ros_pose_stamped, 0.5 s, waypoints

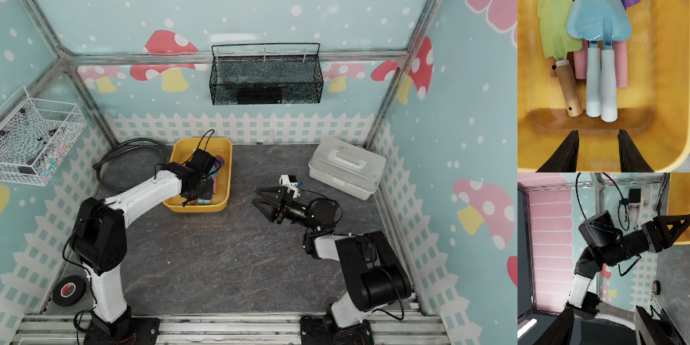R 305 -84 241, 32 93 18, 1 18 -98, 55. L 418 122 97, 43 5 -90, -1 -100 -6, 37. Camera -118 -86 887, 62 0 -78, 1 -100 0
right_pose: {position: {x: 0.3053, y: -0.0844, z: 0.2410}, orientation: {x: -0.630, y: 0.120, z: -0.109, w: 0.760}}
right_gripper: {position: 0.0553}
left_pose: {position: {x: 0.4183, y: 0.1220, z: 0.0974}, orientation: {x: -0.975, y: 0.012, z: -0.218, w: 0.030}}
left_gripper: {position: 0.0370}

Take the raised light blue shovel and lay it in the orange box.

right_pose: {position: {x: 0.3059, y: -0.0835, z: 0.2418}, orientation: {x: -0.631, y: 0.125, z: -0.114, w: 0.757}}
right_gripper: {position: 0.0556}
left_pose: {position: {x: 0.4183, y: 0.1185, z: 0.1303}, orientation: {x: -0.971, y: 0.002, z: -0.241, w: 0.015}}
left_gripper: {position: 0.0376}
